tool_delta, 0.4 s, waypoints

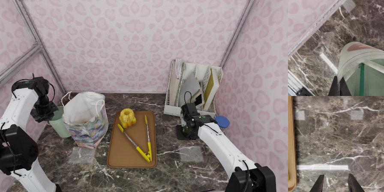R 219 680 391, 0 95 33, 100 0 0, 39. L -481 621 439, -23 97 7, 64 10 76, 4. Camera 810, 1 71 71, 100 -2 0

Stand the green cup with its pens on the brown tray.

R500500500500500500501 L373415480506503472496
